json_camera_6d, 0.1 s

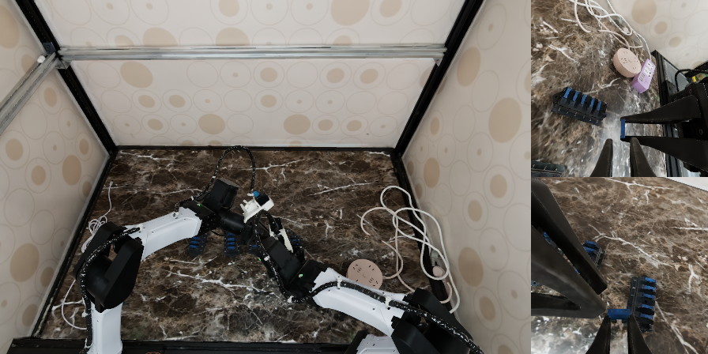R 44 200 873, -7 -17 98, 97 -26 2, 16. L 12 171 874, 88 41 24, 12 29 -95, 15. Camera 929, -1 -62 -79
{"right": {"position": [0.044, 0.200, 0.873], "rotation": [-0.250, -0.951, -0.179, 0.966, -0.258, 0.021], "gripper": 0.016}, "left": {"position": [0.012, 0.171, 0.874], "rotation": [0.456, -0.866, -0.207, 0.123, 0.292, -0.948], "gripper": 0.015}}

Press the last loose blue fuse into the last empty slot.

{"right": {"position": [0.044, 0.202, 0.874], "rotation": [-0.252, -0.952, -0.173, 0.965, -0.261, 0.026], "gripper": 0.009}, "left": {"position": [0.023, 0.173, 0.876], "rotation": [0.458, -0.865, -0.207, 0.123, 0.292, -0.948], "gripper": 0.016}}
